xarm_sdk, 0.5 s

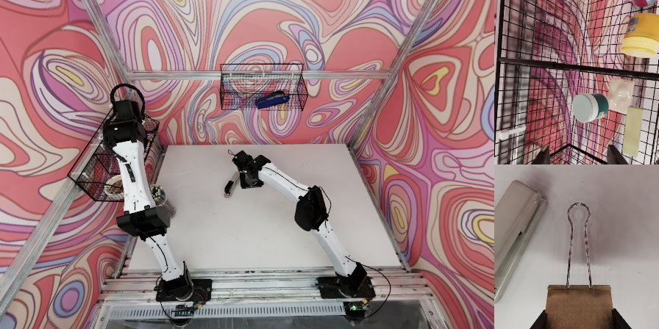R 426 48 73, 33 5 -94, 11 -99 -2, 48. L 401 505 358, 38 62 -69, 10 -76 -64, 42. Camera -124 67 892, 64 -1 -77, -1 -100 0
right.set_servo_cartesian([426.4, 47.7, 72.6, -179.1, -19.5, 5.8])
right.set_gripper_position(443)
left.set_servo_cartesian([400.9, 505.0, 358.5, -137.1, -20.5, -10.7])
left.set_gripper_position(381)

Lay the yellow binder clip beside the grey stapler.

right.set_servo_cartesian([433.9, 51.4, 21.0, -180.8, -19.6, 0.3])
right.set_gripper_position(358)
left.set_servo_cartesian([414.9, 369.2, 379.7, -138.1, -41.6, -33.0])
left.set_gripper_position(372)
